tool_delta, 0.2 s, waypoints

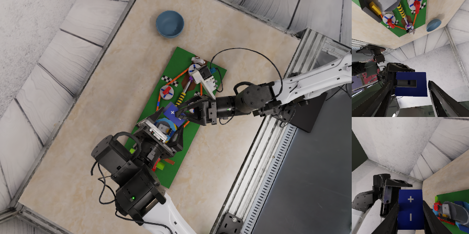R 10 562 89, -99 -6 -12, -10 92 38, 40. L -14 559 65, 46 45 76, -70 -34 63, 67. Camera 845, 0 99 13, 100 0 0

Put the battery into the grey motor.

R500500500499502500460 L499501485499498498501
